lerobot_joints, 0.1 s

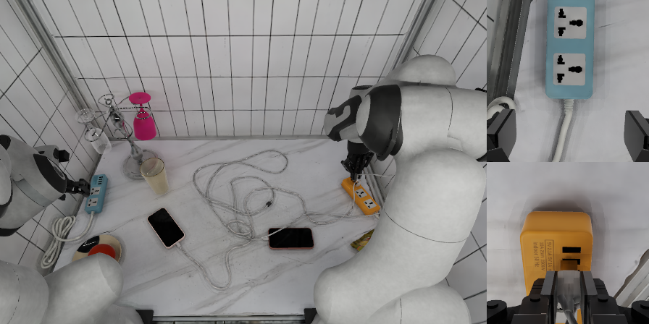R joints -9 25 -5 -118 -12 126 -74, 491 -464 71, -32 -13 -94, 41 -91 -1, 14. L joints 33 -13 -7 -163 -21 164 -8, 367 493 148, 25 4 -97, 15 -99 0, 65. Camera -111 -49 892, 63 0 -78, -1 -100 -1
{"right_j1.pos": -9.3, "right_j2.pos": 25.2, "right_j3.pos": -4.7, "right_j4.pos": -118.1, "right_j5.pos": -12.2, "right_j6.pos": 126.0, "right_j7.pos": -74.3, "right_grip.pos": 17, "left_j1.pos": 33.2, "left_j2.pos": -12.6, "left_j3.pos": -7.4, "left_j4.pos": -163.4, "left_j5.pos": -21.1, "left_j6.pos": 164.0, "left_j7.pos": -8.4, "left_grip.pos": 77}

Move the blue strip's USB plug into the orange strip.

{"right_j1.pos": -9.4, "right_j2.pos": 25.7, "right_j3.pos": -4.8, "right_j4.pos": -118.5, "right_j5.pos": -12.4, "right_j6.pos": 127.3, "right_j7.pos": -74.2, "right_grip.pos": 0, "left_j1.pos": 33.2, "left_j2.pos": -12.6, "left_j3.pos": -7.4, "left_j4.pos": -163.4, "left_j5.pos": -21.1, "left_j6.pos": 164.0, "left_j7.pos": -8.4, "left_grip.pos": 77}
